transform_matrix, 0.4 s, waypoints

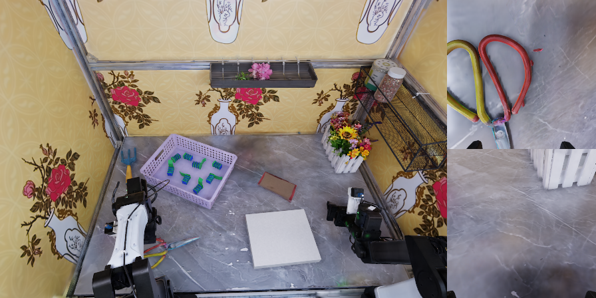R 343 -307 69, 88 -2 -47, -4 -100 -4, 92. L 197 382 104, 13 12 -98, 97 17 15, 57. Camera -147 113 910, 67 3 -74, 4 -100 0
right matrix: 0.464 -0.039 0.885 0.343 -0.051 -0.999 -0.017 -0.307 0.884 -0.038 -0.466 0.069; gripper: 0.092
left matrix: -0.188 0.974 0.128 0.197 0.978 0.173 0.117 0.382 0.092 0.147 -0.985 0.104; gripper: 0.057

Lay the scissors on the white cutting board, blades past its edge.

left matrix: -0.299 0.954 0.011 0.177 0.954 0.299 0.008 0.381 0.004 0.013 -1.000 0.097
